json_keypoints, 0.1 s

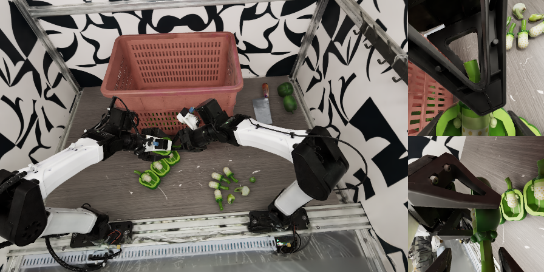R 223 31 186, -1 85 -53, 35 -50 -80, 51. L 246 69 161, 17 -78 -60, -86 17 -47, 65. Camera -186 -45 841, 57 -3 -82, -7 -100 -2
{"right": {"points": [224.4, -70.2, 250.4, 210.7, 49.0, 214.7, 235.4, 13.6, 158.1]}, "left": {"points": [225.6, 162.1, 234.1, 209.5, 76.3, 141.3, 283.4, 61.5, 181.6]}}

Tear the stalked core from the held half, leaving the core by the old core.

{"right": {"points": [226.4, -68.6, 241.4, 213.8, 50.5, 204.7, 238.1, 14.0, 148.0]}, "left": {"points": [225.6, 162.1, 234.1, 210.8, 76.0, 142.0, 282.2, 61.7, 180.9]}}
